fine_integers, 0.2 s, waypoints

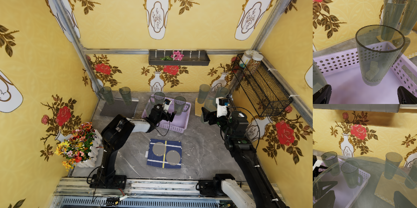R 337 -245 306, 93 31 -21, 31 -95 -1, 80. L 457 -40 121, 76 -57 -32, -60 -80 2, 90. Camera -120 16 883, 63 4 -78, 6 -100 -1
33672,-24489,30561,-22640,-3558,-18361,8015,45727,-4037,12090,21735,-7070,15479,8967

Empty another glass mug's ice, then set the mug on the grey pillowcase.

33660,-24487,30585,-22614,-3571,-18380,7916,45884,-5494,12090,19812,-8608,15329,9000
